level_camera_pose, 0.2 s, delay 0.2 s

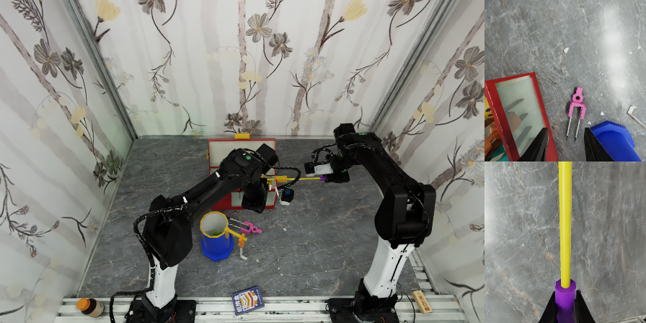R 329 757 541, -12 98 16, -3 -17 99, 15. L 69 727 408, 27 96 1, -20 7 -98, 38. Camera 891, 1 77 63, 100 -1 0
R582689385488598516497483599015 L517682352527596501480507402038

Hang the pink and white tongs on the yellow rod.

R582689385488598516496483599001 L518697349489599509471506404038
